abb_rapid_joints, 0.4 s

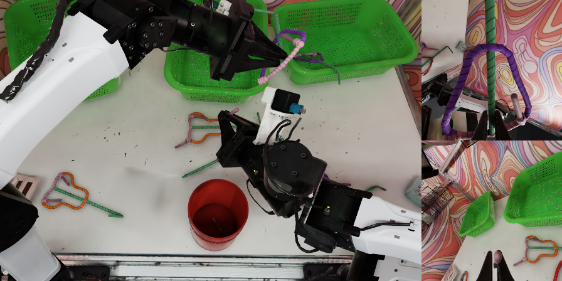R joints 60 67 34 21 31 44, 261 -30 234, 87 47 -17, 28 -74 -61, 5. L joints -39 106 111 -38 52 -80, 293 -98 355, -8 -94 -34, 26 -35 90, 6. Camera -16 15 690, 45 -3 -89, -1 -100 3
T_ROB_R: MoveAbsJ [60.1,67.1,34.4,21.1,30.7,43.9], vmax, fine, tool0;
T_ROB_R: g_MoveTo 5.0;
T_ROB_L: MoveAbsJ [-38.7,105.9,111.1,-38.4,52.2,-79.6], vmax, fine, tool0;
T_ROB_L: g_MoveTo 6.5;

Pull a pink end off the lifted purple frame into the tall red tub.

T_ROB_R: MoveAbsJ [60.2,67.0,34.4,21.1,30.7,43.9], vmax, fine, tool0;
T_ROB_R: g_MoveTo 1.8;
T_ROB_L: MoveAbsJ [-38.7,105.9,110.4,-37.8,52.1,-79.7], vmax, fine, tool0;
T_ROB_L: g_MoveTo 3.7;
